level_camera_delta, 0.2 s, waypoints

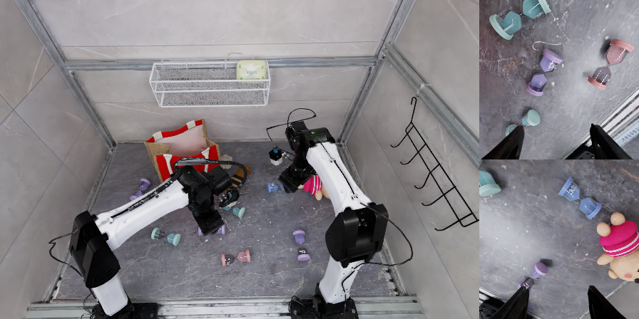R 180 690 462, -1 99 10, 74 -6 67, 60. L -105 734 345, 5 100 4, 54 1 -84, 66. Camera 897, 0 77 64, 100 1 0

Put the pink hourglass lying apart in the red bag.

R490492530499472496501 L533515486498514503499
